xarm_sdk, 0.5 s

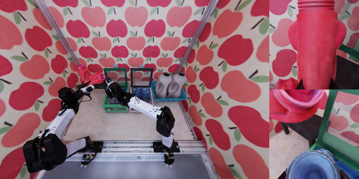R 378 144 288, 73 57 -37, 62 -79 1, 66. L 403 304 322, 91 -40 -1, -21 -46 -86, 31. Camera -52 -55 797, 64 0 -77, 0 -100 0
right.set_servo_cartesian([378.2, 143.7, 287.9, 179.2, -68.1, 38.9])
right.set_gripper_position(595)
left.set_servo_cartesian([403.4, 304.5, 321.8, -90.8, -30.4, -113.4])
left.set_gripper_position(279)

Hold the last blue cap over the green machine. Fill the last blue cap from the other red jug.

right.set_servo_cartesian([384.5, 138.2, 283.0, 180.0, -67.7, 37.3])
right.set_gripper_position(220)
left.set_servo_cartesian([459.8, 325.0, 324.1, -84.7, -70.0, -107.0])
left.set_gripper_position(0)
